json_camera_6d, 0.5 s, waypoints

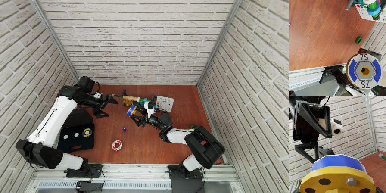R -61 93 720, -92 -39 8, 29 -53 80, 76. L -189 71 699, 67 37 64, 62 -75 -23, 92. Camera 881, 0 -63 -78
{"right": {"position": [-0.061, 0.093, 0.720], "rotation": [0.270, -0.752, -0.601, 0.293, -0.530, 0.795], "gripper": 0.076}, "left": {"position": [-0.189, 0.071, 0.699], "rotation": [-0.395, -0.554, 0.733, 0.625, -0.747, -0.228], "gripper": 0.092}}

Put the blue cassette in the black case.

{"right": {"position": [-0.060, 0.092, 0.719], "rotation": [0.271, -0.751, -0.602, 0.293, -0.532, 0.795], "gripper": 0.069}, "left": {"position": [-0.149, 0.053, 0.689], "rotation": [-0.344, -0.491, 0.801, 0.528, -0.806, -0.267], "gripper": 0.093}}
